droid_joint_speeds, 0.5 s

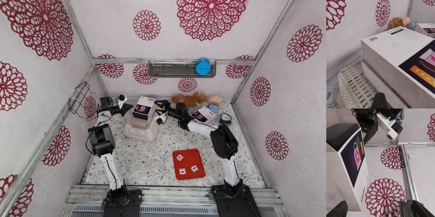R joints 33 122 87 32 -26 -89, 476 99 257, 51 86 -3, 3 2 100, 79. L joints 15 130 104 -20 68 43, 550 289 187, 48 -83 -27, -86 -50 2, 0. Camera -119 87 937, 65 -3 -76, -5 -100 0

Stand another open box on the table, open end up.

[0.03, 0.22, -0.05, 0.26, 0.03, 0.00, 0.14, -0.04, 0.00, 0.03, -0.11, 0.00, 0.07, 1.00]
